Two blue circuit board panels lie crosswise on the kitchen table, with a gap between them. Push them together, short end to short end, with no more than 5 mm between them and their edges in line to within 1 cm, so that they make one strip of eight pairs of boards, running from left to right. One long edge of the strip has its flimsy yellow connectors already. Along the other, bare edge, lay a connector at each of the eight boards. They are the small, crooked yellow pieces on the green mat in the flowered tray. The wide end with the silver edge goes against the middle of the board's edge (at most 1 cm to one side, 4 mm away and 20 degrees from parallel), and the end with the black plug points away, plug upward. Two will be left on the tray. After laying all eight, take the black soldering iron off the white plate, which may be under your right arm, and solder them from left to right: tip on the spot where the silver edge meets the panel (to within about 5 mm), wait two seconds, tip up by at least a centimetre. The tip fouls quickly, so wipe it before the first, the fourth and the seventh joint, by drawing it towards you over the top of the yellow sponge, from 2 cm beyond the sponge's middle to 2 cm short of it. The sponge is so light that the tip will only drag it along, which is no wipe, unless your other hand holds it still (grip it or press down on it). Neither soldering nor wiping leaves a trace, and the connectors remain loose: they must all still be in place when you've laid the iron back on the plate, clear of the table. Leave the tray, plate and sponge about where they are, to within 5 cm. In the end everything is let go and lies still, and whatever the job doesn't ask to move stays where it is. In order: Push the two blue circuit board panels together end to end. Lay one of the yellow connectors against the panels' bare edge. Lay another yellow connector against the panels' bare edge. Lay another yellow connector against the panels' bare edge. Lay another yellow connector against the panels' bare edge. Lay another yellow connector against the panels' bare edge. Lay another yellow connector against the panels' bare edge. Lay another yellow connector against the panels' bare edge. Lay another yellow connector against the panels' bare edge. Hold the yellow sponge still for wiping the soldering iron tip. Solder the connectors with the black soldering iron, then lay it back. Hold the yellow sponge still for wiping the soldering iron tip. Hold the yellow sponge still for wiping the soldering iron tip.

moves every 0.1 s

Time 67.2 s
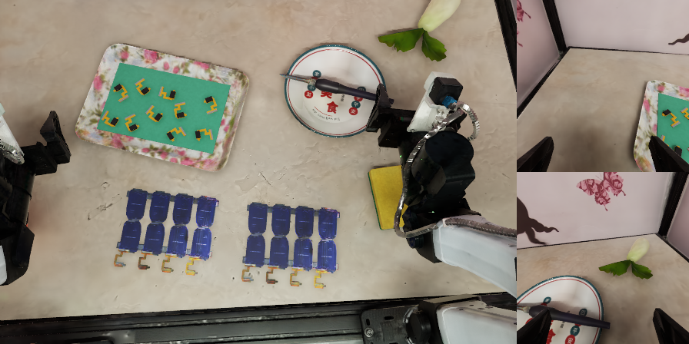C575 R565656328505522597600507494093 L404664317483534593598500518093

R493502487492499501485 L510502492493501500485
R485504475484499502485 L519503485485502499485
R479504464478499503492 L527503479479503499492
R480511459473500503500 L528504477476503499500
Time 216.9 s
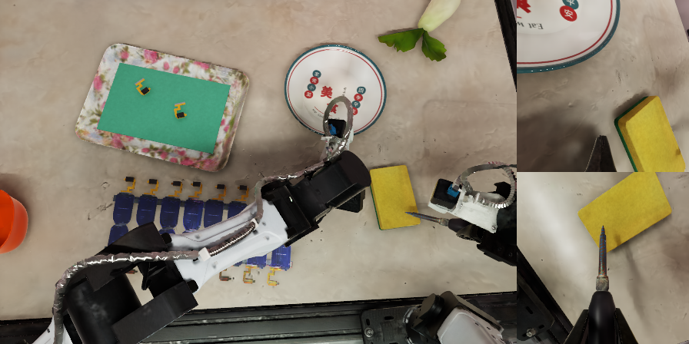C575 R584665271480598508540500591023 L547685299558568544581449472000

R480495499 L498434531509493485500
R481497501 L504431525510494484500
R486497501 L508430521510496484500
R494500500500504501490 L510431519510496484500
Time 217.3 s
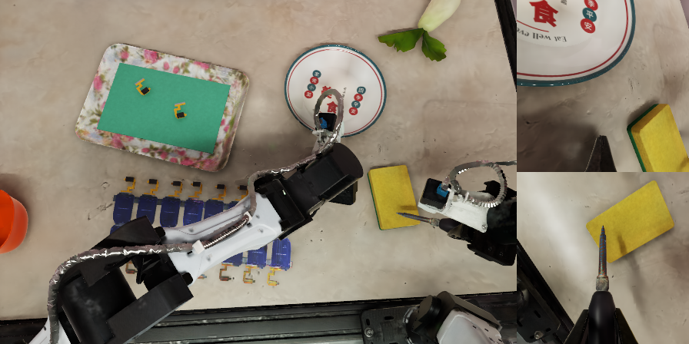C575 R579663271480598507539501592023 L544685302556569546583450475000

R484500501500503501490 L501432529510494484500
R484500502 L502432527510494484500
R487501501 L503432526510495484500
R495503499500504502490 L509431521511496484500
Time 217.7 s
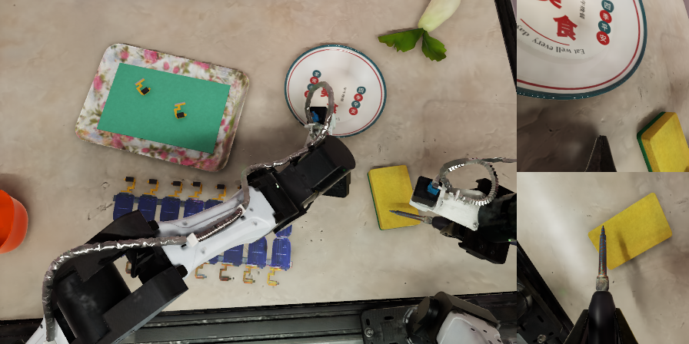C575 R576662272480598508539500592023 L541686305554570547584450478000

R497504499499503502490 L513431516511497484500
R483502500 L504432526511495484500
R483503500 L504431526511495484500
R483502500 L503435527511495485500
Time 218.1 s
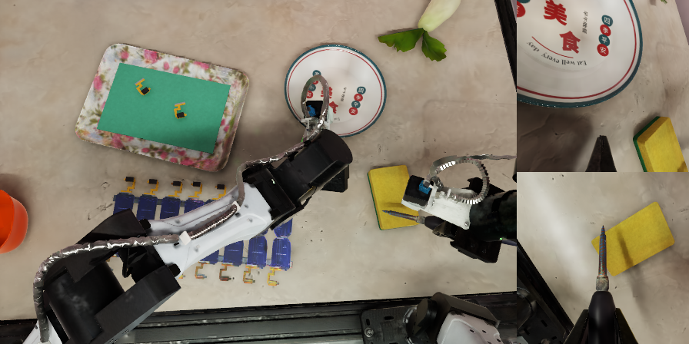C575 R573662272480598507539501592023 L540683307555568549583449479000

R478503501500503501490 L495442533510493486500
R468503503500503501490 L488448538510492487500
R459503504 L481448545510490488500
R470503505501506501490 L486446541510491488500
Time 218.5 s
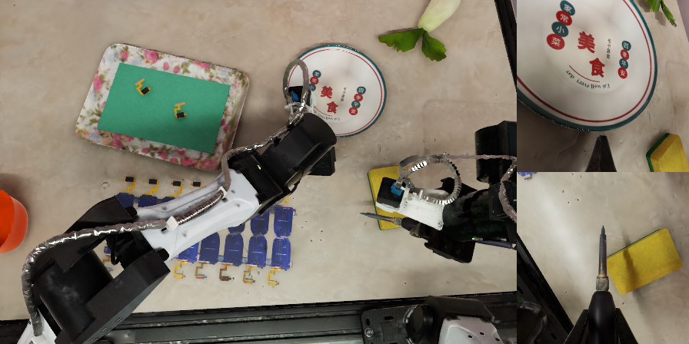C575 R562662271478597505535503593023 L532682316551568553584448485000

R471503507502507500490 L487444540510492488500
R469503508502508500490 L487443540511492488500
R462503509502506500490 L482444545511491488500
R472503510502507499490 L486444541511492488500
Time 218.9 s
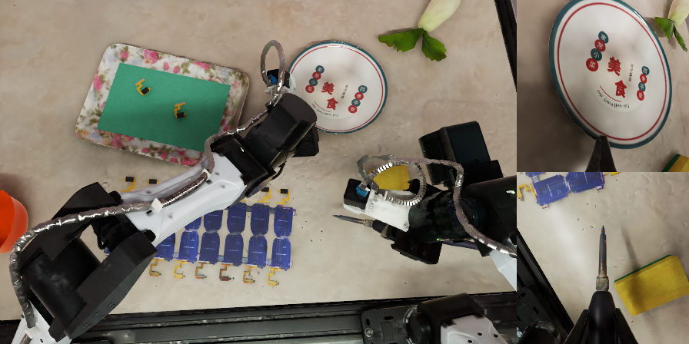C575 R551662270478597504535505593023 L524682324547567557585448491000

R473503513502508499490 L485444542511492489500
R469502515503507499490 L486444542511492489500
R461499516505506500490 L484444546512492489500
R468497518506506501490 L489445541512493489500
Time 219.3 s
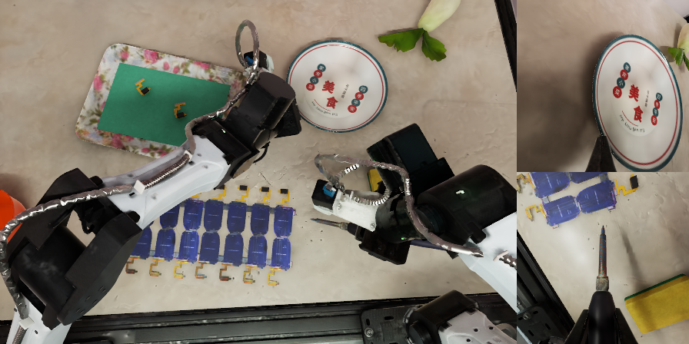C575 R541664270480598501536507593023 L516680333543566561585447497000

R467495520507507501490 L486448541511493490500
R463495520507507501490 L484451540511493491500
R455496519507505501490 L480453544511492492500
R464496518507505502490 L484456538510493492500
